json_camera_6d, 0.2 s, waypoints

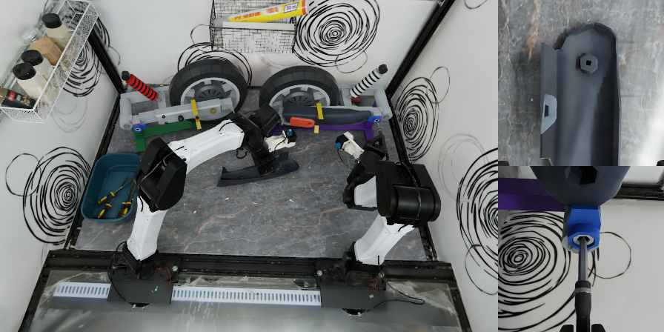R 423 -86 893, 56 -72 41, -2 -51 -86, 10. L 68 -21 921, 38 34 86, 29 83 -47, 87. Camera 886, 0 -49 -87
{"right": {"position": [0.423, -0.086, 0.893], "rotation": [-0.825, -0.477, 0.302, -0.022, -0.507, -0.862], "gripper": 0.010}, "left": {"position": [0.068, -0.021, 0.921], "rotation": [0.877, -0.429, -0.215, 0.294, 0.835, -0.465], "gripper": 0.087}}

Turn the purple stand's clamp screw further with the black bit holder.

{"right": {"position": [0.423, -0.091, 0.895], "rotation": [-0.825, -0.522, 0.219, 0.091, -0.504, -0.859], "gripper": 0.000}, "left": {"position": [0.067, -0.020, 0.922], "rotation": [0.874, -0.432, -0.223, 0.294, 0.834, -0.466], "gripper": 0.088}}
